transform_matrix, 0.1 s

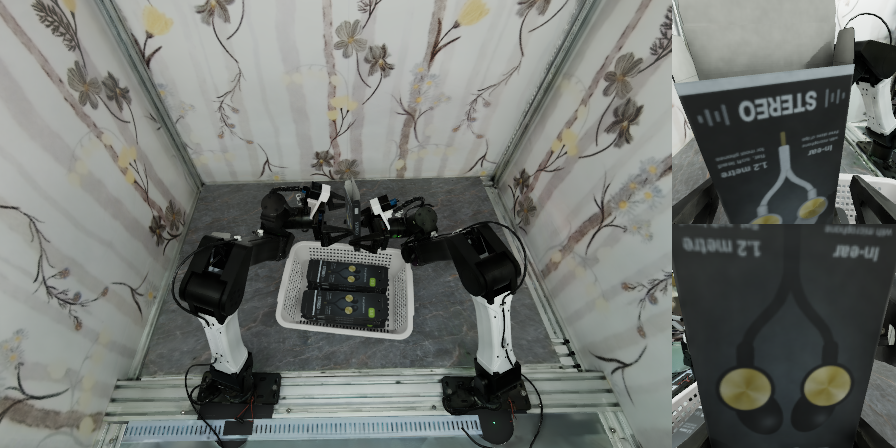R 345 26 207, -18 98 10, 98 19 -7, 70. L 350 33 263, -2 -100 8, -100 2 1, 94. Camera -155 44 883, 61 3 -79, 2 -100 -2
right matrix: 0.090 0.980 -0.180 0.345 -0.086 0.187 0.979 0.026 0.992 -0.073 0.101 0.207; gripper: 0.070
left matrix: 0.007 -1.000 -0.019 0.350 0.076 0.019 -0.997 0.033 0.997 0.005 0.076 0.263; gripper: 0.094

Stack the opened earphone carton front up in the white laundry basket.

right matrix: 0.084 0.985 -0.153 0.343 -0.071 0.159 0.985 0.028 0.994 -0.072 0.084 0.208; gripper: 0.060
left matrix: 0.035 -0.999 -0.010 0.350 0.068 0.013 -0.998 0.053 0.997 0.034 0.068 0.260; gripper: 0.095
